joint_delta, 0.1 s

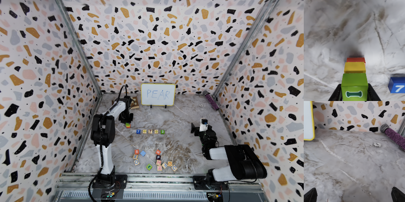R joints 4 86 11 60 4 -3, 356 -296 99, 97 -2 -25, 0 -100 8, 94. L joints -9 117 92 -65 0 -9, 379 246 59, -2 0 -100, 0 -100 0, 28. Camera -106 64 883, 66 -1 -75, 1 -100 2

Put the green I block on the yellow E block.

L500502499505499500489
